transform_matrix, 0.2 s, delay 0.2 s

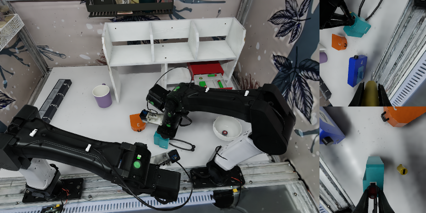R 156 -118 88, 7 16 -99, 92 -39 0, 13. L 13 -33 137, 53 -7 -85, -80 -35 -48, 19. Camera -227 -69 712, 65 -5 -76, -8 -100 -1
right matrix: 0.388 0.919 0.070 0.156 0.906 -0.394 0.155 -0.118 0.170 0.003 -0.985 0.088; gripper: 0.013
left matrix: 0.269 -0.805 0.529 0.013 -0.933 -0.355 -0.065 -0.033 0.240 -0.476 -0.846 0.137; gripper: 0.019

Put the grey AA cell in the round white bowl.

right matrix: 0.388 0.919 0.068 0.156 0.906 -0.394 0.154 -0.118 0.168 0.002 -0.986 0.116; gripper: 0.007
left matrix: 0.270 -0.804 0.530 0.013 -0.932 -0.356 -0.066 -0.033 0.241 -0.476 -0.846 0.138; gripper: 0.000
